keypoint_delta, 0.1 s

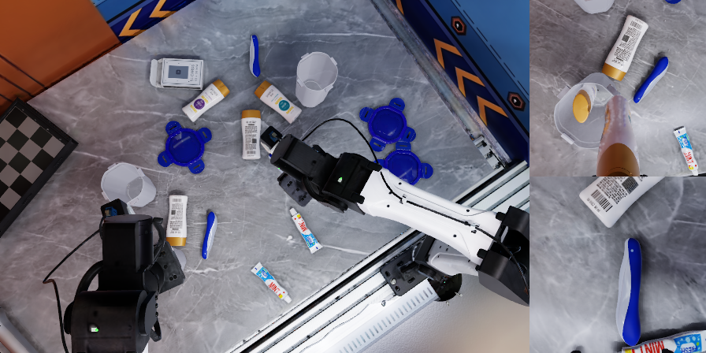R 61 925 141, -27 94 21, 67 3 74, 42. L -176 762 -28, -5 97 22, 91 -4 41, 21. Camera 1023, 0 99 14, 100 0 0

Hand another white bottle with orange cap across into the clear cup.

R505504500515505503509501496 L498501499475503484512500500
